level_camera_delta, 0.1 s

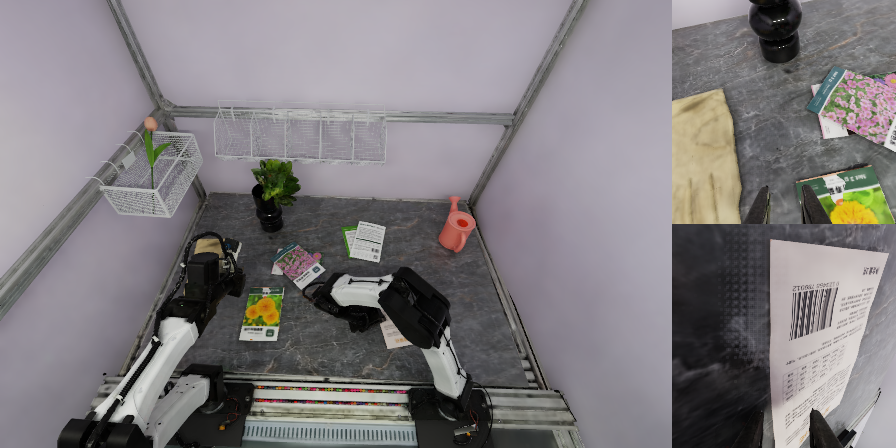R 147 846 336, 65 75 11, 73 -66 18, 29. L -270 712 429, 8 60 79, 97 14 -20, 17. Camera 867, 2 76 65, 100 -2 0

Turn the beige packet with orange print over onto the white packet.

R507505506502500503501 L500501499499500500501
